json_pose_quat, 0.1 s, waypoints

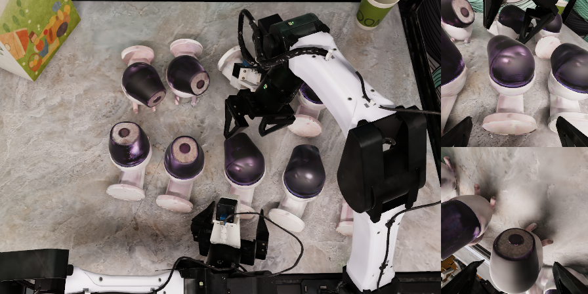R 314 -96 111, -32 38 -87, 27 -84 -47, 87. L 156 -72 90, 87 -26 -42, -21 -96 15, 93. Camera -1 -21 828, 37 -3 -93, -1 -100 2
{"right": {"position": [0.314, -0.096, 0.111], "rotation": [0.223, -0.951, -0.171, 0.130], "gripper": 0.087}, "left": {"position": [0.156, -0.072, 0.090], "rotation": [0.122, 0.841, -0.052, 0.524], "gripper": 0.093}}

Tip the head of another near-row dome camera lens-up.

{"right": {"position": [0.309, -0.080, 0.086], "rotation": [0.218, -0.949, -0.174, 0.149], "gripper": 0.086}, "left": {"position": [0.165, -0.077, 0.055], "rotation": [0.109, 0.844, -0.060, 0.522]}}
